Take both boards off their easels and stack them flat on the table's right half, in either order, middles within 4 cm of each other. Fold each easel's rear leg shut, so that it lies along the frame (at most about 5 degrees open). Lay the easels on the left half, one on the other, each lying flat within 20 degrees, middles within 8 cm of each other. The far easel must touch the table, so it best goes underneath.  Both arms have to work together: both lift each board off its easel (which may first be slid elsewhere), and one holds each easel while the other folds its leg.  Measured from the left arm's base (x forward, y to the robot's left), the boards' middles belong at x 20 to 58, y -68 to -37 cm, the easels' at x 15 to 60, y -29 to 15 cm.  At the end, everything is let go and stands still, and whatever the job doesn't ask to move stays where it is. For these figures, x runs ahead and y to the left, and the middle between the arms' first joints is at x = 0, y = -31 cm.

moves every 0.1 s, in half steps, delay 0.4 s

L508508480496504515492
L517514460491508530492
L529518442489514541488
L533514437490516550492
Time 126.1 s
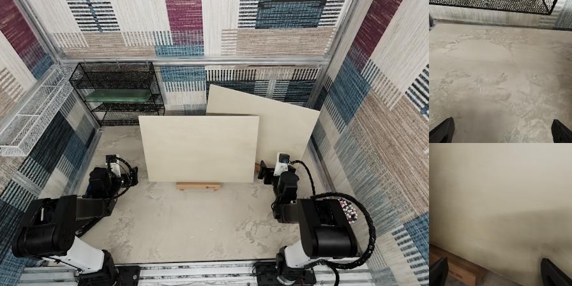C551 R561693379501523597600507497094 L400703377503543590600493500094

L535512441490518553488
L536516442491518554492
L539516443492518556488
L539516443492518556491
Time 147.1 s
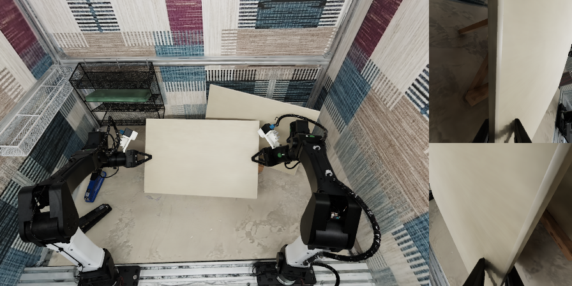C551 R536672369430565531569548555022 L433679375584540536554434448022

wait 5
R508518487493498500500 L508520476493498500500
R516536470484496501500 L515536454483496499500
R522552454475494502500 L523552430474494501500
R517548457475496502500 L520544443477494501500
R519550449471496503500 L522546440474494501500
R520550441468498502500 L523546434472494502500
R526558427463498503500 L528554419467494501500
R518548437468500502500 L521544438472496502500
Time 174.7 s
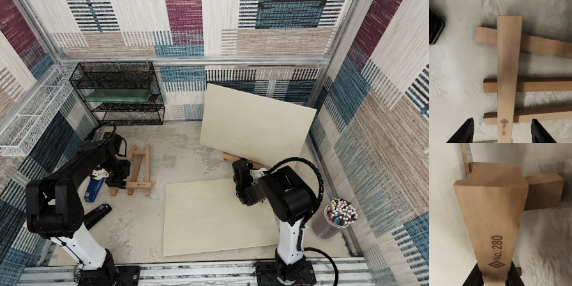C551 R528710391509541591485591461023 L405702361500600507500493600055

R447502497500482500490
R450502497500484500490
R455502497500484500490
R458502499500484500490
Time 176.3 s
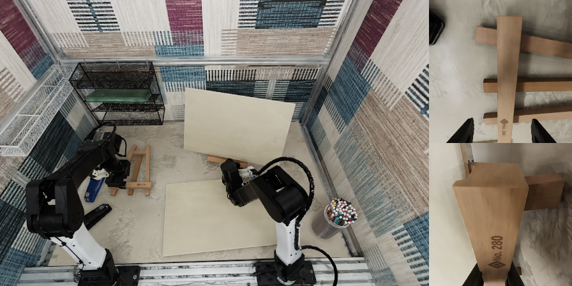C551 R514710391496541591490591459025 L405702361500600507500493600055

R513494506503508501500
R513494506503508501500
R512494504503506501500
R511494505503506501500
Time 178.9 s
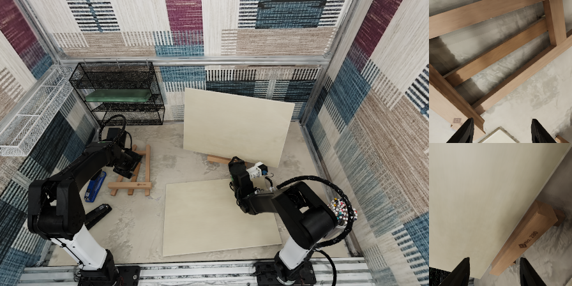C551 R525696382498537593526590465052 L416699377514593535548463580055

R532496479485462474500 L544460548537538497500
R534492482486460476500 L546464551537540497500
R524488486488462482500 L542468544532536498500
R530466494494462484505 L546470547532536498500
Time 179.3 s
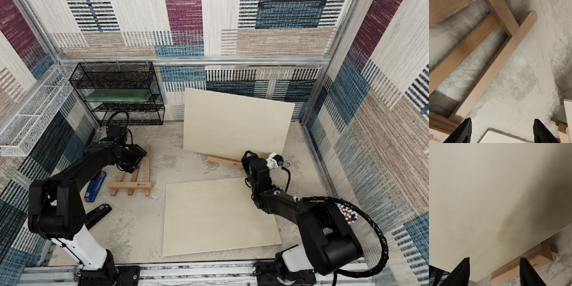C551 R539685382496535593542586470052 L421695384523586545562451561059

R528456498498458487505 L548470550535538498500
R518464495498460489500 L546468547534534497500
R527460497501458487500 L548462550537538497500
R524458496501452487500 L550456553541540497500
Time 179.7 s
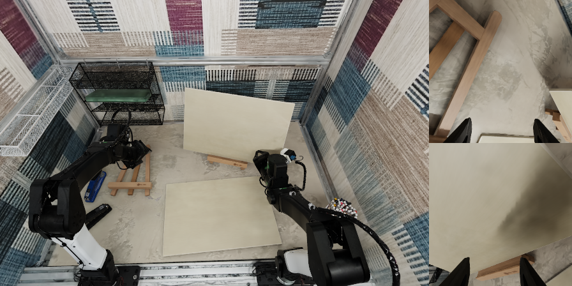C551 R548684381490541591553579470054 L424693388531581550570445546059

R512462497503456491500 L545458549537536497500
R517464501505456489500 L548452554541538497500
R516474499504452488500 L553446558545542496500
R522474504507450486500 L558442562553546496500
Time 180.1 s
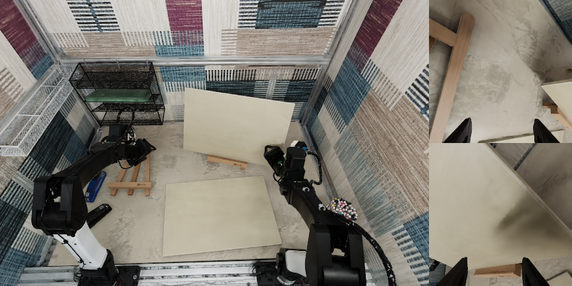C551 R557677383481542589560576477056 L428693392539576553575441529059

R528466506512452485500 L562442560554550495500
R512470504515450483500 L563440559555552497500
R505472504518450483500 L565438558557552496500
R501478502519452482505 L564438553557552496500
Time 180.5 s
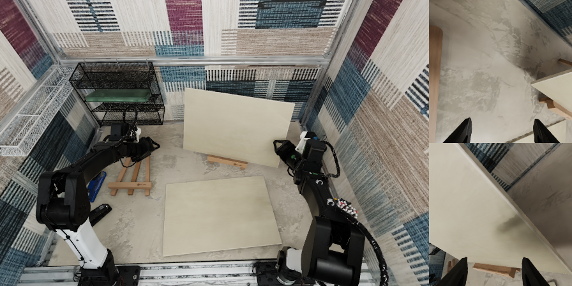C551 R567671386472540587567573488056 L432692397548569555578438509059

R501480502522454483505 L565440548557552496500
R498482501524456482500 L566442545559550494505
R497482502526458481500 L567442542559550494505
R495482503526460481500 L566442538559550494500
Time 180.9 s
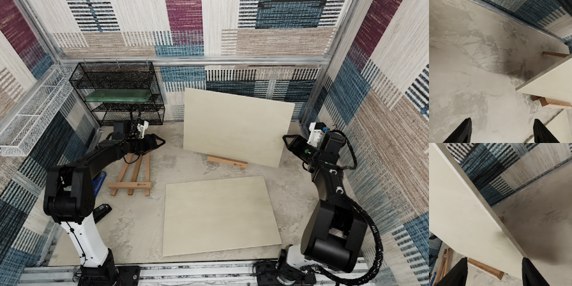C551 R573667389461536585574567506058 L438690403560558555576438482059

R494484502528464481500 L565442536559550494500
R489486498521470488500 L551446526549540494500
R488490496519472489500 L548448521546538493500
R490486499519474489500 L547452517543534493500
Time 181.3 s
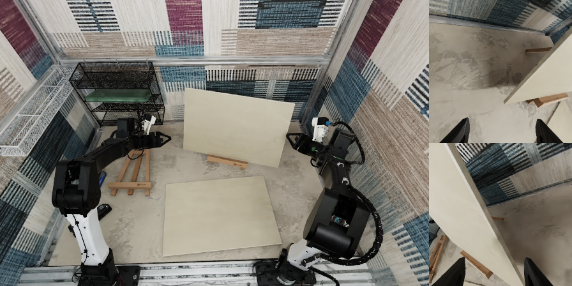C551 R576665391452532582579556524060 L445688409572547551569443456063

R492486498519476489500 L545454518542534494500
R492490496514480493500 L539460512535528496500
R489492495514482496505 L538462511533526495500
R489492495512482497505 L536462510533524495500
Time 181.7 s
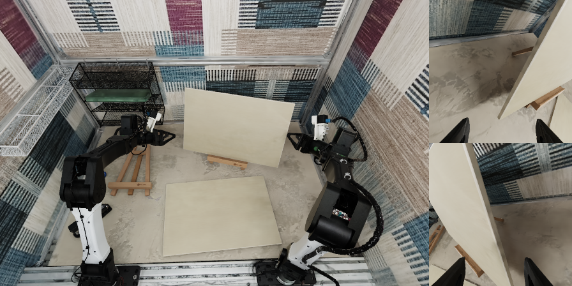C551 R577664393447529579580547537060 L450686412580538546560450438063

R491492497514482496500 L537462512534526494500
R493492497516482494500 L538464511534526494500
R493490497514482496500 L537466509533524495500
R492488496512484497500 L531466506527520494500
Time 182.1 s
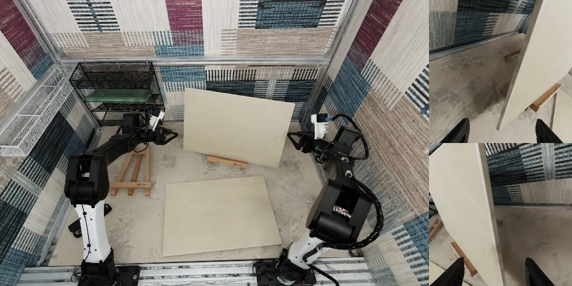C551 R577664393444527578580541543065 L453685414584534542553456428063

R492488496509486499500 L527468504523516494500
R490490492506488501500 L521468503518512495500
R490494492502490503500 L519470504517510496500
R490496492501490504500 L519470504517510496500
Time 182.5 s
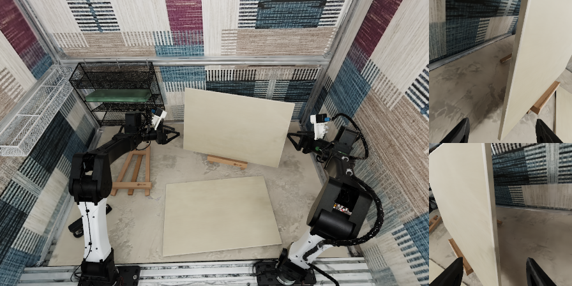C551 R578664394442526577580535548065 L455684415587530538548462421063

R491498494499492506500 L519470504517510496500
R494500494499494506500 L517474503514508496500
R495500496 L511484502508506497500
L504494502
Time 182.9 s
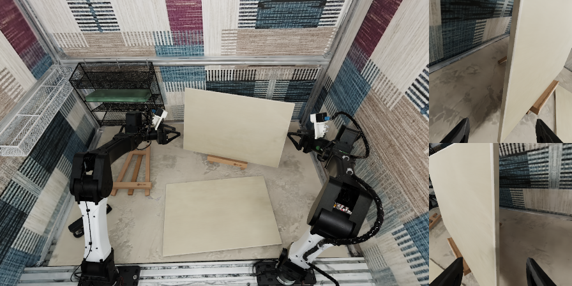C551 R577663394440524576579533551065 L456684415588529537546463419063

L498502501
L497504499
L497504499
L497504499
